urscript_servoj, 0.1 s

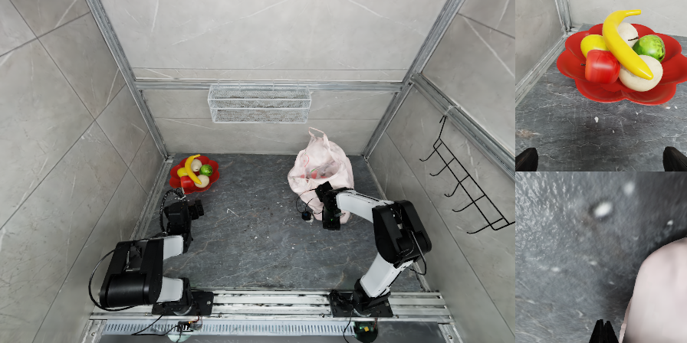R joints 16 101 57 -45 14 -65, 299 -267 32, 8 -24 -97, 98 -15 12, 2. L joints 4 80 16 38 -11 -4, 356 361 102, 87 25 -43, 27 -96 0, 93. Camera -116 54 872, 65 0 -76, 0 -100 1
servoj([0.2725, 1.7599, 1.0016, -0.7844, 0.2514, -1.1383]) # right
rq_move(249) # right
servoj([0.0711, 1.3938, 0.2832, 0.6619, -0.1851, -0.0755]) # left
rq_move(0) # left

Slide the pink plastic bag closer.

servoj([0.3883, 1.7238, 0.9782, -0.8539, 0.2411, -0.9381]) # right
rq_move(255) # right
